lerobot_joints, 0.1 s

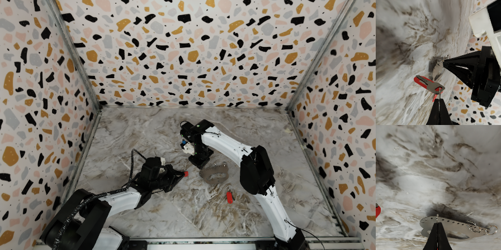R joints 41 139 124 -82 0 -5, 330 -10 47, -8 -7 -99, 72 -69 -1, 2. L joints -29 80 23 24 26 -79, 272 78 80, 47 -74 -49, 33 -36 87, 2. Camera -115 75 875, 64 -2 -77, -1 -100 2
{"right_j1.pos": 41.3, "right_j2.pos": 138.6, "right_j3.pos": 124.2, "right_j4.pos": -82.2, "right_j5.pos": -0.3, "right_j6.pos": -4.9, "right_grip.pos": 2, "left_j1.pos": -28.7, "left_j2.pos": 79.7, "left_j3.pos": 22.8, "left_j4.pos": 24.2, "left_j5.pos": 25.7, "left_j6.pos": -79.5, "left_grip.pos": 2}

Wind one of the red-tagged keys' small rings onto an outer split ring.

{"right_j1.pos": 41.3, "right_j2.pos": 143.2, "right_j3.pos": 128.7, "right_j4.pos": -86.3, "right_j5.pos": -0.1, "right_j6.pos": -4.8, "right_grip.pos": 0, "left_j1.pos": -28.7, "left_j2.pos": 79.7, "left_j3.pos": 22.8, "left_j4.pos": 24.2, "left_j5.pos": 25.7, "left_j6.pos": -79.4, "left_grip.pos": 0}
